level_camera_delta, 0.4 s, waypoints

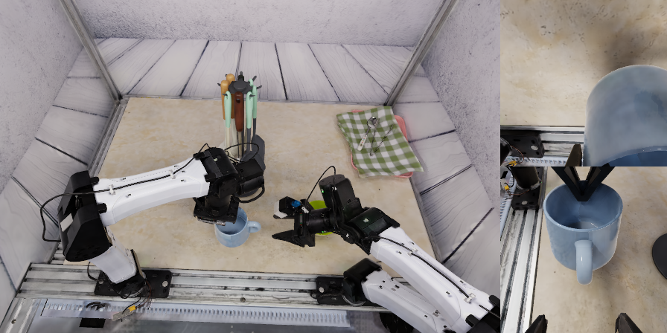R 84 680 267, -84 54 9, 12 2 99, 48. L -81 689 288, -12 99 0, 98 12 -12, 6. Camera 825, 1 83 56, 100 -2 0

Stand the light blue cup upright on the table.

R446532505498499498501 L500500500500500500494
